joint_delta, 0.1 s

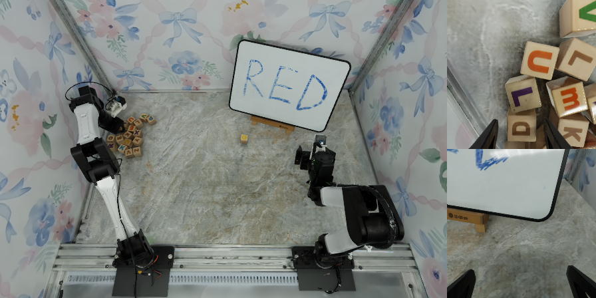R joints 4 89 21 44 12 0, 383 -315 80, 90 -15 -41, -13 -99 8, 93. L joints 24 150 142 -70 12 49, 516 493 42, 26 -11 -96, -45 -89 -2, 47. Camera -104 12 972, 48 2 -88, 1 -100 -2

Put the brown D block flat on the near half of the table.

L500508492510501499501
